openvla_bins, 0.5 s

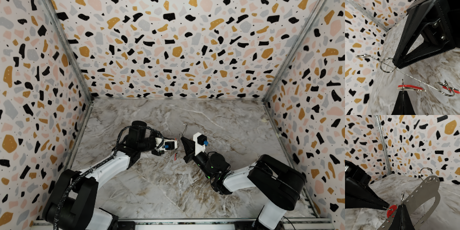R 49 109 813, -62 -67 41, 75 -37 54, 2. L -4 113 823, 83 -5 56, 6 100 1, 2. Camera 875, 2 -64 -77

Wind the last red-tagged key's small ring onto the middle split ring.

128 128 128 128 127 128 0 128 129 129 127 128 128 0
